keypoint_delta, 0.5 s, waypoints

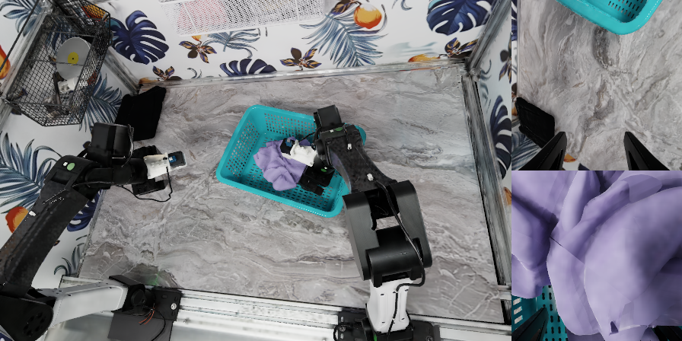R -33 792 366, -38 91 16, 45 3 89, 93. L -400 649 350, 16 89 43, 16 41 -90, 54. Camera 843, -21 88 43, 97 24 0

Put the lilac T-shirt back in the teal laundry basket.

R517462494495501500499498508 L500500500501502496499498504
